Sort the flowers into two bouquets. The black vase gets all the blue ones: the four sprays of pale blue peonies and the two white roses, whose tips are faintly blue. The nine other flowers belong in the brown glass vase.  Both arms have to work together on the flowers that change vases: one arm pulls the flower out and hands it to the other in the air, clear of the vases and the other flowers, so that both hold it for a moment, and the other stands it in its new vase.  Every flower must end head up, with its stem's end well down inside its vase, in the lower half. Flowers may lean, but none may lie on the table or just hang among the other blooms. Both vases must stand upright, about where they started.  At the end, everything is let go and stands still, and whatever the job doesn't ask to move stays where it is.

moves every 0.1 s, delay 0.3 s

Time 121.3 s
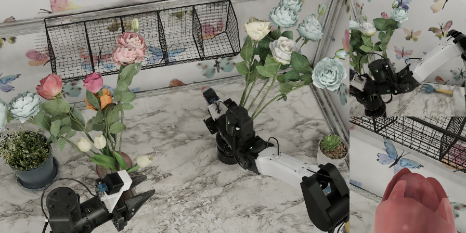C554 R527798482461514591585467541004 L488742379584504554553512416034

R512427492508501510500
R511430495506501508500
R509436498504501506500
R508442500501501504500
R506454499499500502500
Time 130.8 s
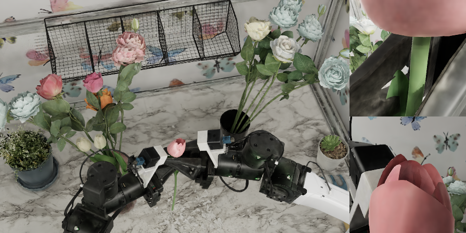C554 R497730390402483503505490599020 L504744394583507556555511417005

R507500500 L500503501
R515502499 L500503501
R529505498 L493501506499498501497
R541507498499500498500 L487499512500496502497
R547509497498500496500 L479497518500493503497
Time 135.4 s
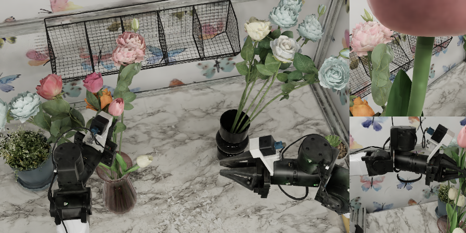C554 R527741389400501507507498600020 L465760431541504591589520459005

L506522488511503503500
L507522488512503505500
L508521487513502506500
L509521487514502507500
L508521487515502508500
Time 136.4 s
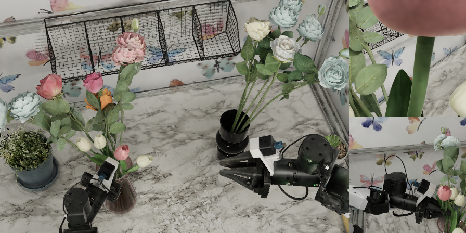C554 R527741389400501507507498600020 L465795425541498591588528461005

L505505497512502506500
L504496497511501505500
L504491497509501504500
L504489497507501503540
L505492498505502502540
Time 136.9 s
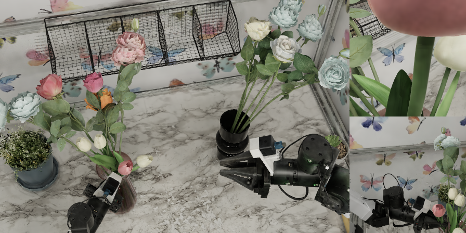C554 R527741389400501507507498600020 L465806425541493591586536463005

L505496498503502502535
L505498498502502502514
L504500498500502502508
L503501499
L502501499
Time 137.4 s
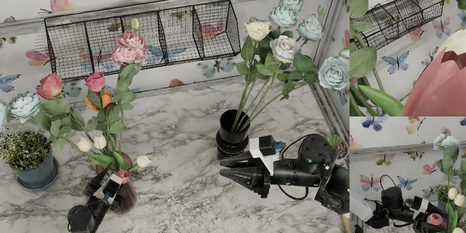C554 R527741389400501507507498600020 L465803424541488590585539466051

hold
R502502506500503500512 L501502495
R504505513499506500512 L501503490
R506509524499511500507 L498505482
R509509529500515501500 L495508477
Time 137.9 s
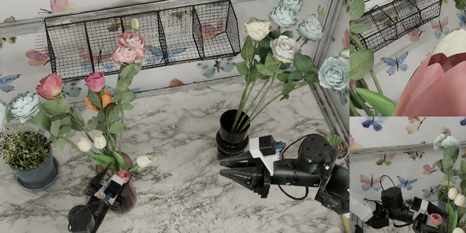C554 R527741389400501508508498600022 L465803424542488590584541465058

R512508535501519502500 L492507473
R514506539501522503500 L488505473498500499500
R512502532501518504500 L491505480
R512502533501519504500 L495499483496503497500
R513503536501520504500 L497494484494505495500
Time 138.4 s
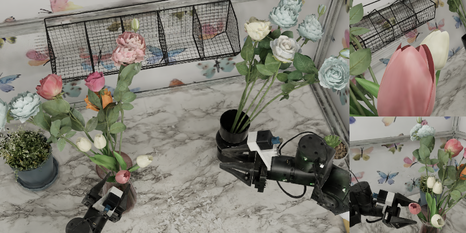C554 R528746398402504520520500598031 L465803417543487589584542465058

R512501531501517504500 L497494487494505495500
R513502532502518504500 L502482490495507494495
R513501533502519504500 L507470493495509493495
R512501531502518504500 L506467495495509494495
R513501531502518504500 L507463495495509493495
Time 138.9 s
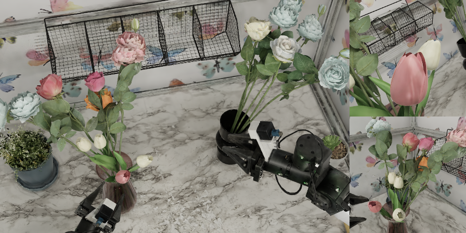C554 R532752413410504544544500590031 L462800407545485588583543464057

R512501532502518504500 L508463496494509493495
R512504534501518504500 L510460496493510492495
R509501525501514503500 L507473498494507494495
R509501525501514503500 L507474499493507493495
R511500526502515504500 L507473499492508493495
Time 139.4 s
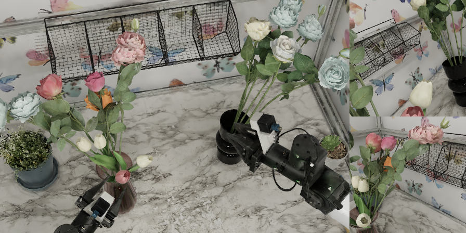C554 R535755423420502560560499580031 L466787405555484582580539455049

R512503532502517504500 L510462499493510492495
R510503525501514503500 L507470498495507494495
R510501524501514503500 L508472498494508494495
R511500525502515504500 L509470498493509494495
R512502531502517504500 L511460498493510493500
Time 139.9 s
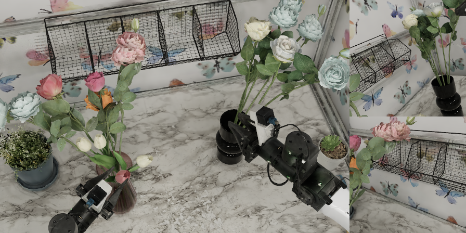C554 R538760434433501575575499567031 L470771403562483576576534445040

R510503524501514503500 L508470498494507494500
R511502524501514503500 L508471497494507494500
R512501525502515504500 L508470498492508494500
R513502530503518504500 L510460498493510494500
R510503523502514503500 L507470499494507495500
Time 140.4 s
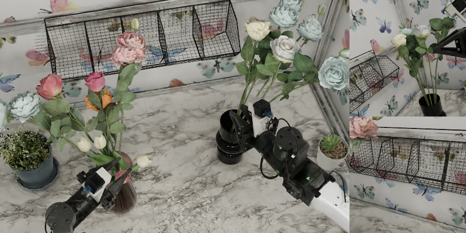C554 R541763444446501584584500554031 L473758401569481570572529436034

R512504526502516503500 L507473498493507495500
R516503531503519504500 L508471498492508494500
R515502529503517503500 L507471498493507495500
R515505533502519503500 L507472497494507495500
R516503534503521504500 L505479500493506495500
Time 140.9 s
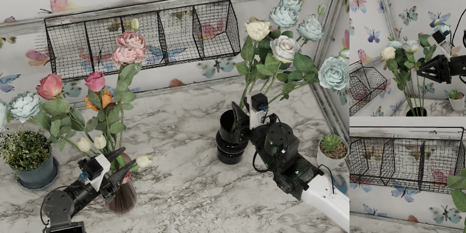C554 R543767453462500592592500538031 L477745400575481563566523428034

R514499528504518504500 L504485502493505496500
R515496530505519504500 L502490501495503497500
R517490528506519505500 L500496501495501498500
R516487528506519505500 L500498501496500498500
R514490525505517504500 L499498501497500498500
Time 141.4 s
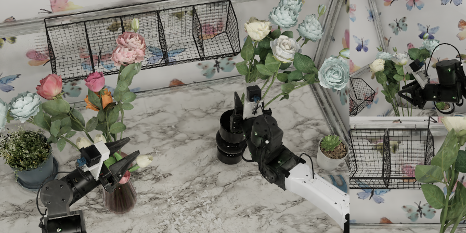C554 R546775467483502598598499517031 L480736399580480557560519422034

R513490520505515504500 L499497501498500498500
R512490516505513503500 L499497501
R510490514505511503500 L499497501
R508489511504509502500 L499497501
R506490509504507502500 L499498501
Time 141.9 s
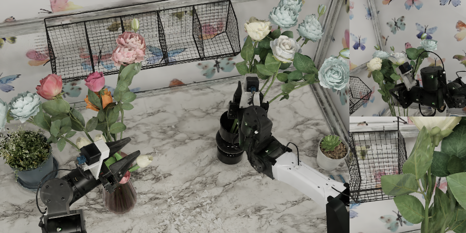C554 R550777477502499600600500498031 L480736399580481557559516421034

R506490508503507501500 L499499502
R505492509503507501500
R505493510503507501500
R505493509502506501500
R504492506502504501500
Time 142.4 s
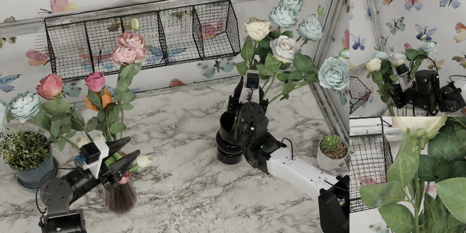C554 R552778481511497599599502489031 L480735399580481557559515421034

R503490503502503501500
R502491501502502501500
R501491501
R501491501
R500493501
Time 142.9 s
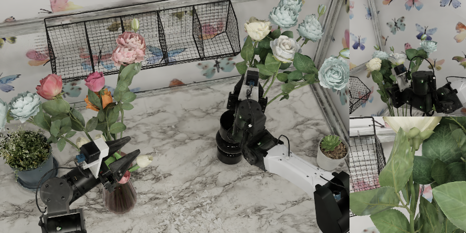C554 R553778483515497599599502485031 L480735400580481557559515421034

R500497501
hold
hold
hold
hold
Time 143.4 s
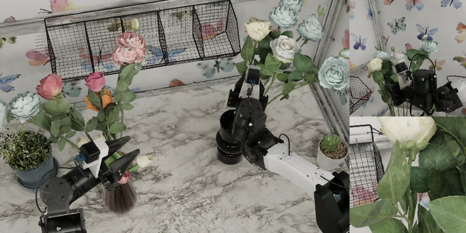C554 R553776483516495599599504484031 L480735400580481557560515421034

hold
R500497506
R501496512
R502495523501500501500
R503499528
R501502523
R499504519
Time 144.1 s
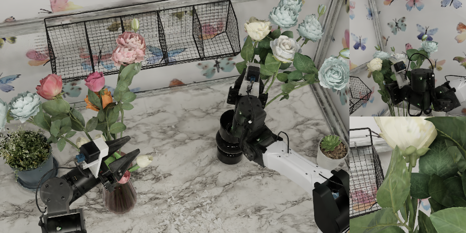C554 R554774485518494598598505482031 L480735400580481557560515421034

R498503516498498500500
R498502517
R498505516
R498507512498498500500
R498508510498497500500
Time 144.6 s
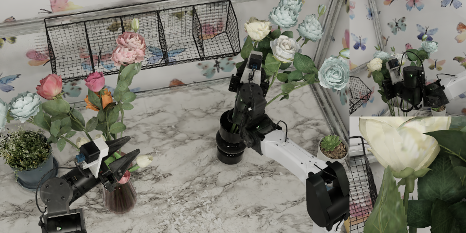C554 R556772494520493598598506481031 L480735400580481557560515421034

R498507509498497500500
R499506510498497500500
R499505511498498501500
R498507509498498500500
R497507506498498500500
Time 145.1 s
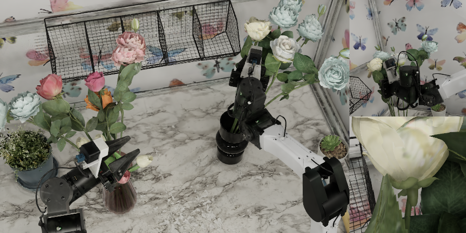C554 R556773498520493598598505481031 L480735400580481557560515421034

R497508503497498500500
R497506502498498500500
R498506502498498500500
R498506502498498501477
R498506502498498501477
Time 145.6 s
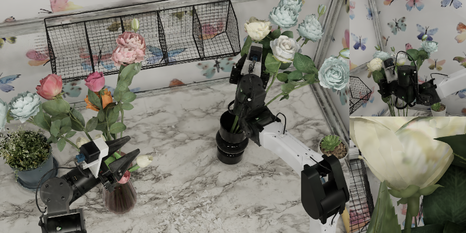C554 R557773501520493598598505481031 L480735400580481557560515421034

R499505502498499500488
R499503501
hold
hold
hold
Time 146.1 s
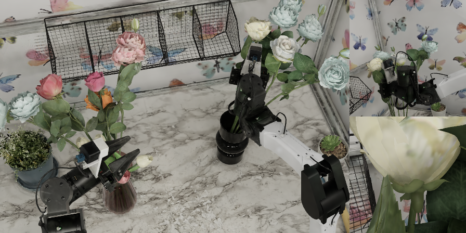C554 R556774501518495598598505482008 L480735400580481557560515421034

hold
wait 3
R500499500501500500495
R500499500501500500495
R500499500501500501495
hold
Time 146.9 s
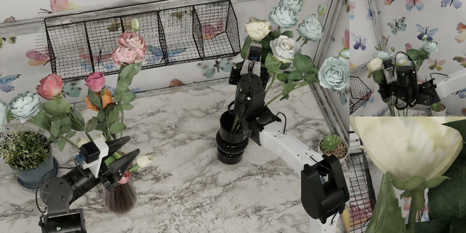C554 R556774501518495598598505482008 L480735400580481557560515421034

hold
hold
R499499499501500501509
R498494499501500500500
R497488498502500499500
R494478496504500497500
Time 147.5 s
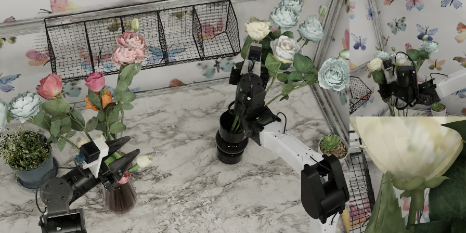C554 R556774501518495598598504482003 L480735400580481557560515421034

R493468494505500495500
R488457490506500493509
R484451487507499491500
R480447483507500489500
R478447481507501488500
